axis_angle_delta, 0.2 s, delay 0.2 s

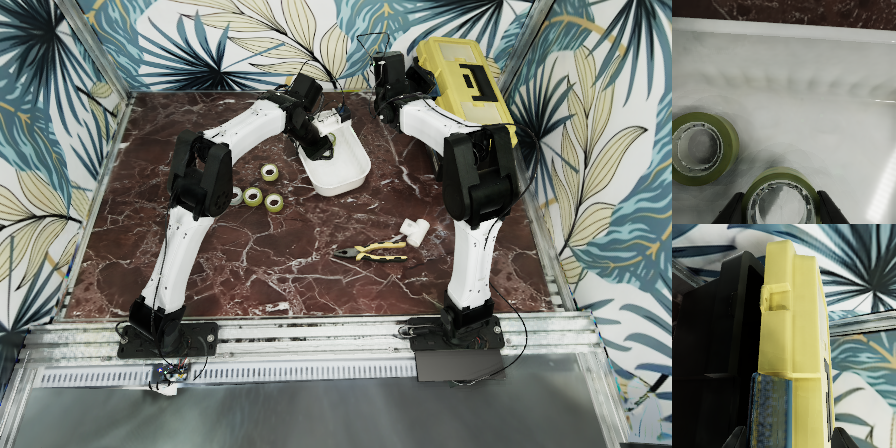R 549 -272 203, 73 -59 -35, 6 -45 89, 45. L 477 -34 48, 21 -44 -87, -91 -42 -1, 41. Camera -174 -34 842, 47 -2 -88, -3 -100 1

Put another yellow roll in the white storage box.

right rotation: 0.48 -0.36 -0.80 0.1; gripper: 4.4
left position: -0.2 -1.1 -2.2; rotation: -0.47 -0.25 -0.85 3.7; gripper: 2.9
